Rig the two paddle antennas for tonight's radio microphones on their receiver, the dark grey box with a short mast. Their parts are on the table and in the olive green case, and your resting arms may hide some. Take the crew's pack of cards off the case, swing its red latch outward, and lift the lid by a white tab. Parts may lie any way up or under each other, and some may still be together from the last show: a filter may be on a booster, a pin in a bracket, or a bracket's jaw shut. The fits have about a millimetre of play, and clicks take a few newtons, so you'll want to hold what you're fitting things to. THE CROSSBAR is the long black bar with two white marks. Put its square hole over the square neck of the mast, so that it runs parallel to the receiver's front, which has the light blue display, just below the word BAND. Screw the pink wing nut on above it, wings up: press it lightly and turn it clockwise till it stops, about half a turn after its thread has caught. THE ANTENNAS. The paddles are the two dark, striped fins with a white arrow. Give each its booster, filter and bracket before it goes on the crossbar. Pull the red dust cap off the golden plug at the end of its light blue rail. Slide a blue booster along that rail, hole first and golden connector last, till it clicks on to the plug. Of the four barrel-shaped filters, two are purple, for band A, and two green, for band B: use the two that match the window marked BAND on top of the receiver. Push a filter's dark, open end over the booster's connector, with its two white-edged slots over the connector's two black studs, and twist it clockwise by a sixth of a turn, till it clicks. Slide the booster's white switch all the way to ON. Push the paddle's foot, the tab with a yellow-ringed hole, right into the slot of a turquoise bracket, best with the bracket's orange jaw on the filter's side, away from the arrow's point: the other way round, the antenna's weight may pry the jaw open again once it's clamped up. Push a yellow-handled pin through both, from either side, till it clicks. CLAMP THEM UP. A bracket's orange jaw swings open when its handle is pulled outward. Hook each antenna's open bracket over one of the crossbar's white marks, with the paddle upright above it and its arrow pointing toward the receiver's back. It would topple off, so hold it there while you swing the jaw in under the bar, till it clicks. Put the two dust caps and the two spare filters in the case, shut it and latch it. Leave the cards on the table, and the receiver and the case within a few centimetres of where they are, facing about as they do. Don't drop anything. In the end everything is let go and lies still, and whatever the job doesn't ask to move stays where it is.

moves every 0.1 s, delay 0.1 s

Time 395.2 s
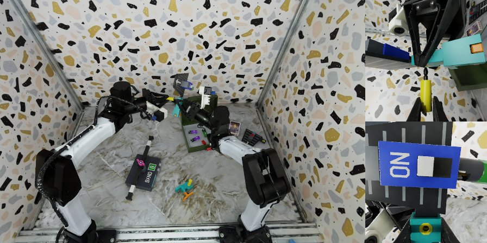C551 R498636391419479555530566569034 L486635395587515547493598481013

L503500499
L503500499
L503500499
L503500499
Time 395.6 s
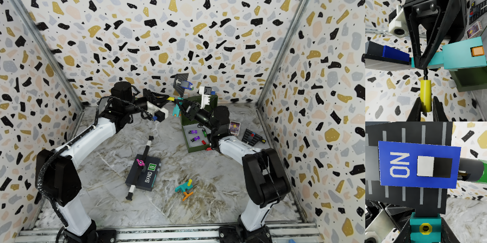C551 R498636391419479555530566569034 L487635394587515547492598482013

L504500499
L505500499
L504500499
L503500499
